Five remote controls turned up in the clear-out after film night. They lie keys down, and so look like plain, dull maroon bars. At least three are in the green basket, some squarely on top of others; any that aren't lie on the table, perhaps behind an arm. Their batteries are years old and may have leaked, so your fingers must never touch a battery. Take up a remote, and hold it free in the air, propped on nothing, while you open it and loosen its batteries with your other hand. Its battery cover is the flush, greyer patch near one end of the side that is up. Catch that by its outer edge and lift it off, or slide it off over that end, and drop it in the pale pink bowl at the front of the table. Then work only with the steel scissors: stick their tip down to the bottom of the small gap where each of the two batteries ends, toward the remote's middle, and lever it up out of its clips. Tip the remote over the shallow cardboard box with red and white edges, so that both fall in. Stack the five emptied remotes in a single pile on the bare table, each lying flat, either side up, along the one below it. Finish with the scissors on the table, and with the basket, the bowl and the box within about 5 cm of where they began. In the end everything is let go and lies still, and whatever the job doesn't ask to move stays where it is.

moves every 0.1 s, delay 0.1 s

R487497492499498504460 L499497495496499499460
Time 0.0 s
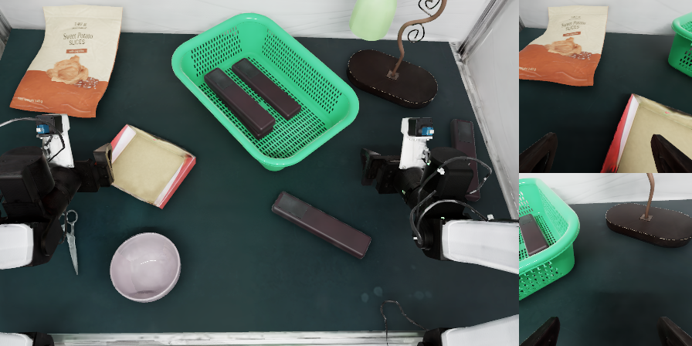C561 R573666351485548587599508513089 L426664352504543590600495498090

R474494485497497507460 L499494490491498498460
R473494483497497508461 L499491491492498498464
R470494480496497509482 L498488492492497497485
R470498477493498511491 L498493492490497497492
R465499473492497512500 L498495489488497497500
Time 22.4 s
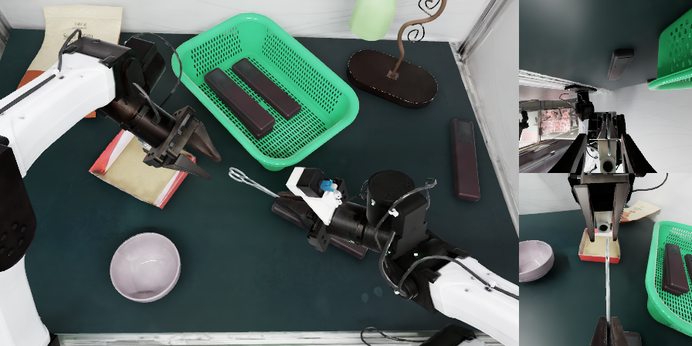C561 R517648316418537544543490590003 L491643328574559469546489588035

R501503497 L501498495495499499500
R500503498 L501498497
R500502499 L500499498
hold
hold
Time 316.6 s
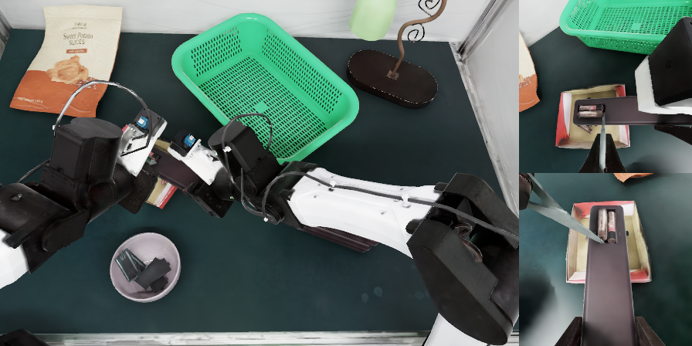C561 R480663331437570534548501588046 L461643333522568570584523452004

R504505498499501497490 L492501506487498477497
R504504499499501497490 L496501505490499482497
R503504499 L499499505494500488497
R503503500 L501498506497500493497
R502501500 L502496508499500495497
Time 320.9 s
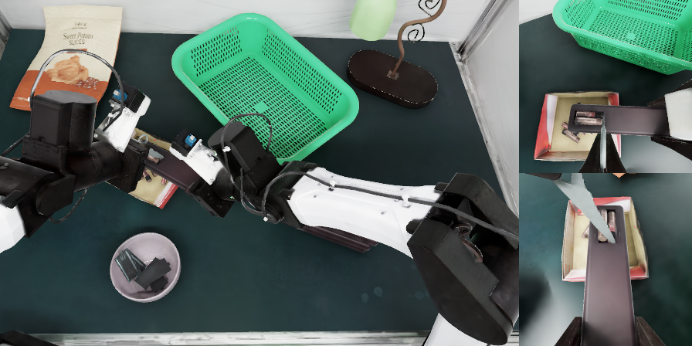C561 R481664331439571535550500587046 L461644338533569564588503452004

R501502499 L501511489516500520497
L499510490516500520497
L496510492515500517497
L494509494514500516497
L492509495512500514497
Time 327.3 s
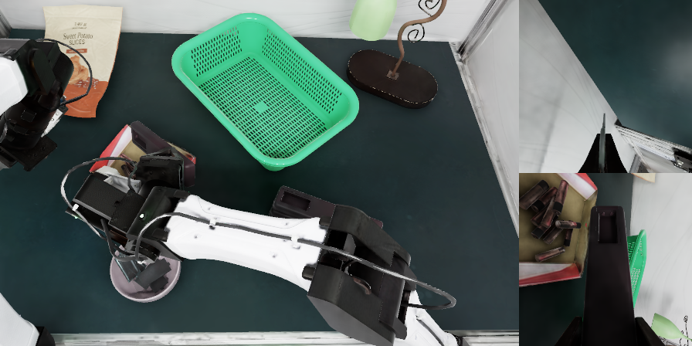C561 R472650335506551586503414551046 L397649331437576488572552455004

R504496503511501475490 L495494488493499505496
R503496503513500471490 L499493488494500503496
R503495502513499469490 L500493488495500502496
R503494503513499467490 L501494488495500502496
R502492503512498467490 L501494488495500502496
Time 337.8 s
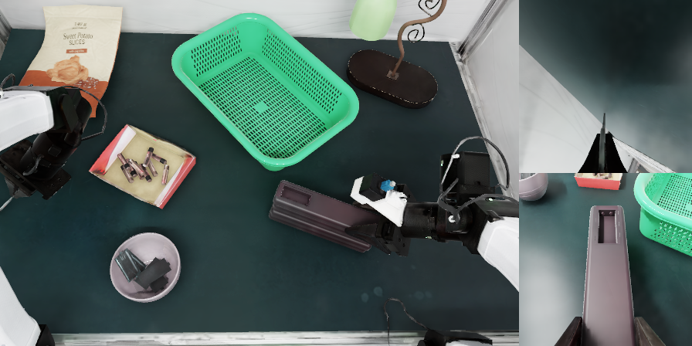C561 R551661313430567526534499594046 L394671327432571480570553452004

R501501500499500499518 L500500500500500500526
R501501500499500499516 L500500500501500500520
hold
hold
L500499502
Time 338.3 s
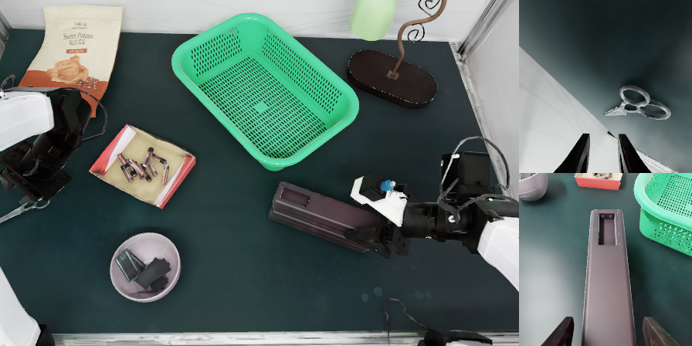C561 R551661313430567526534499594063 L394671326432571479570553451029

L500499502
L500499502
R501484501 L506489504
R501468500 L512479505
R504449499 L520466508
R507439494 L524457509
R514448486497501500500 L523457505
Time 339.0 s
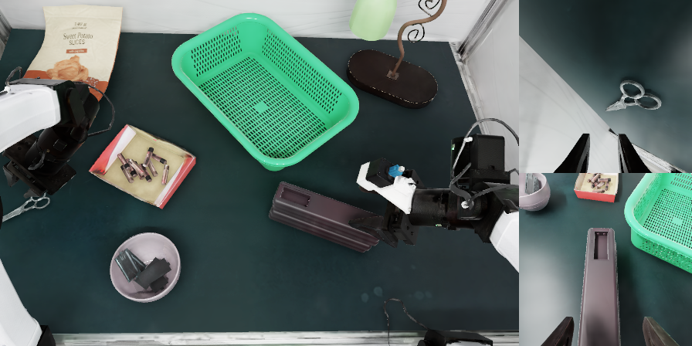C561 R552649316430566528534495594063 L398666329431570482568554451029

R518461480494500500500 L520462499498498498500
R511482478493499501500 L512475493497497498500
R502494481493498502500 L506485492497497498500
R496501485494497503500 L502492492497498498500
R496501490496498503500 L502494495498498498500
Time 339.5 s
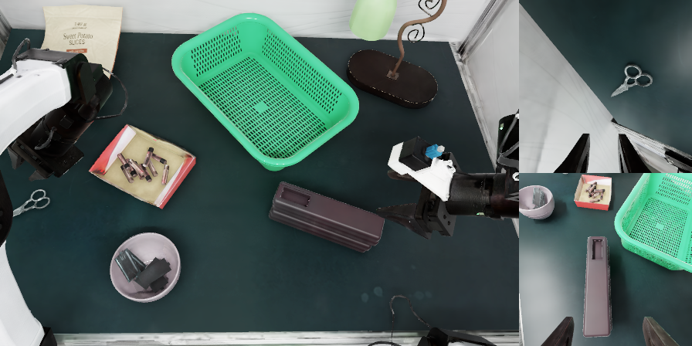C561 R558636313432568529536495593063 L404656331431570482568555452029

R496500493498498502500 L502495497
R497500495 L502495498
R497500497 L501496499
R498500498 L501497499
L500498500
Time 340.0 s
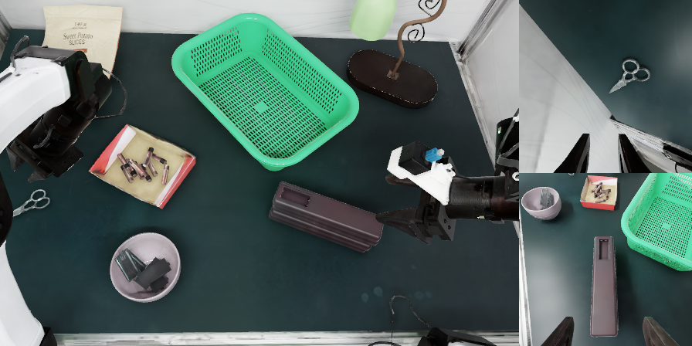C561 R557636311431567526534498594063 L404655330432571480570553452029

hold
hold
hold
hold
hold
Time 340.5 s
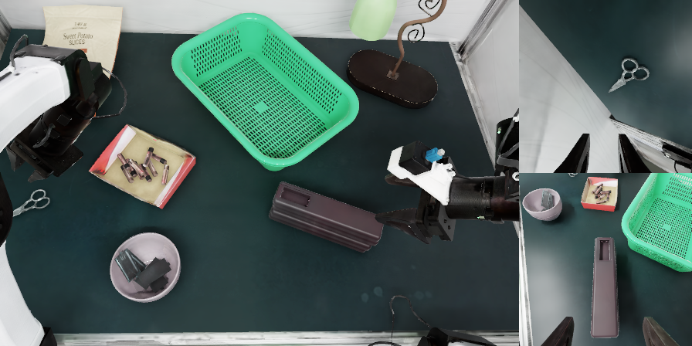C561 R557636311431567526534498594063 L405655330433571480570552452029

hold
hold
hold
hold
hold
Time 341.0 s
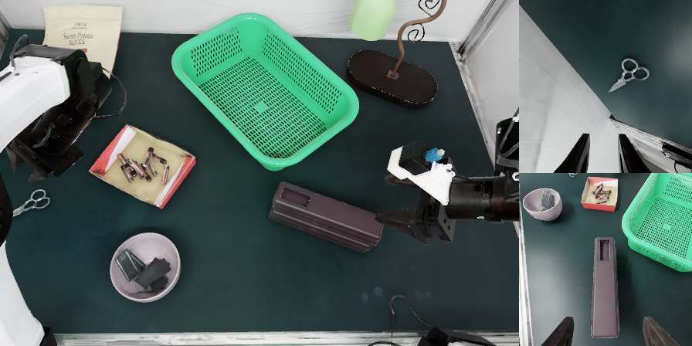C561 R557636311431567526534498594063 L405655330433571480570552452029

hold
hold
hold
hold
hold
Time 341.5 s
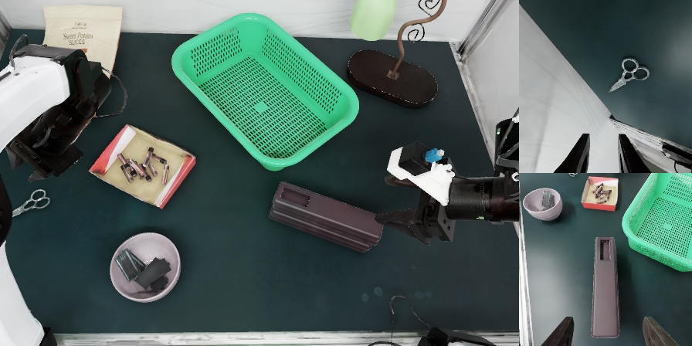C561 R557636311431567526534499594063 L405655330433571480570553452029

done
